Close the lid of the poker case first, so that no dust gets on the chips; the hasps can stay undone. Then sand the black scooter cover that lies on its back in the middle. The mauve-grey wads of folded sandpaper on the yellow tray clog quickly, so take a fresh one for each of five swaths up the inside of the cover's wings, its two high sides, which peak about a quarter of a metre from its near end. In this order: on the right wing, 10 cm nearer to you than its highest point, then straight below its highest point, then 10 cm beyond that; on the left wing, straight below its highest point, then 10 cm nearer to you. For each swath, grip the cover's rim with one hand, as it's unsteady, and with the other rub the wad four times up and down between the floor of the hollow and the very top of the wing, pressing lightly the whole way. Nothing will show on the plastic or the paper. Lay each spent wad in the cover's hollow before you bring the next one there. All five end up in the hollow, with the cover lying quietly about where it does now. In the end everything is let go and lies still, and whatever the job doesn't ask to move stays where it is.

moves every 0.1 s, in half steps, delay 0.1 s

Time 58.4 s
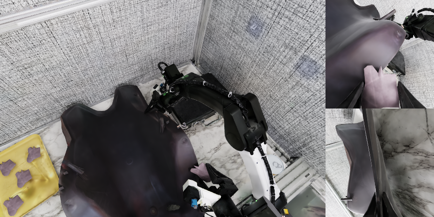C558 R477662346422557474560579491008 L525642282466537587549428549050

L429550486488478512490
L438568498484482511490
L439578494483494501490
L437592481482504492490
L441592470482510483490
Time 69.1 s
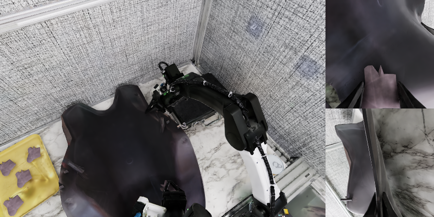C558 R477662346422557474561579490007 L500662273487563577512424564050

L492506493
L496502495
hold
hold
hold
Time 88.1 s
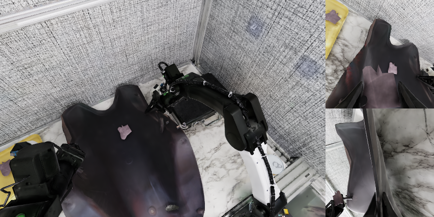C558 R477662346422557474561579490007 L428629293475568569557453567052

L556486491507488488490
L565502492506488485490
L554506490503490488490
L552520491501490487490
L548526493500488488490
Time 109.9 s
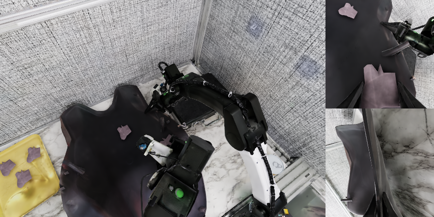C558 R477662346422557474561579491008 L498641300486567573546439565051

L482548492516498465490
L481566484513498461490
L484576484508500463490
L494576487503502467490
L503558490506504466490
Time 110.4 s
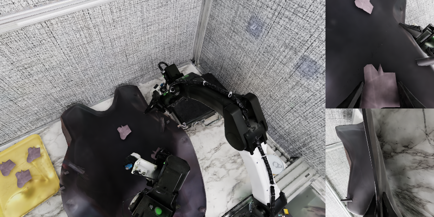C558 R477662346422557474561579490008 L492654296492566575535431563051

L510532503512504468490
L507536500507504472490
L499544495500502481490
L490550489494502487490
L478554487487500495490
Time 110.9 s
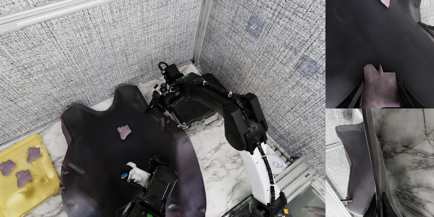C558 R477662346422557474561579490008 L489664295498564576527427562051

L469556486484498500490
L459544483480498507490
L455534478475500511490
L467526478478502510490
L473522475475504511490
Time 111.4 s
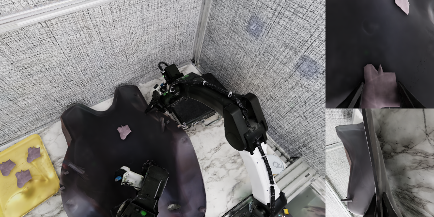C558 R477662346422557474561579490008 L482672292494571570528434570051

L470526468470506515490
L466528466466506515490
L473524470472504512490
L481502482483502506490
L487484490492500505490
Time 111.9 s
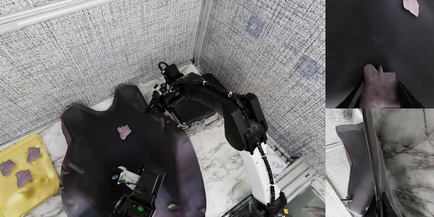C558 R477662346422557474561579490008 L479674290490578562534444576051

L490484494494500503490
L490484497
L492484498
L493484500
L495482501
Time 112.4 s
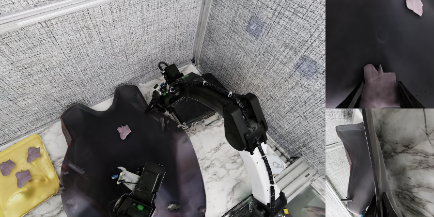C558 R477662346422557474561579490008 L478674288489580559536448577051

L495484501
L498484503
L501484503
L504484505
L506486506506502497490
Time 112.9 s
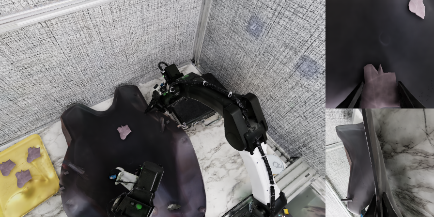C558 R477662346422557474561579490008 L476674288488581558535449579051

L506490506
L506496506
L504500505
L505502503
L503502502
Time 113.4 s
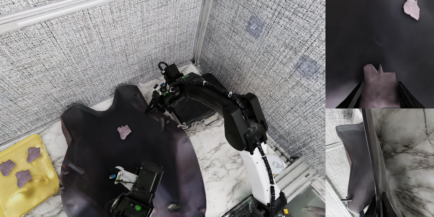C558 R477662346422557474561579490008 L477672288488580559535447577051

L503504499
L501506498
L500506496
L500506496
L499506495
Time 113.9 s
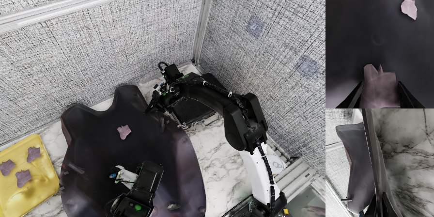C558 R477662346422557474561579490008 L477671289489579560535446577051

L499506495
L508522491494500499490
L517536487490500497490
L543526502494498483490
L563516516497496470490
L567510521499494469490
L563476535506492471490
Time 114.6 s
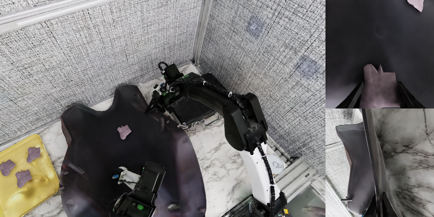C558 R477662346422557474561579490008 L481673289495581559531445578051

L557448541510490471490
L553426543512490472490
L549418536510492476490
L544418524507496481490
L546414520506500482490
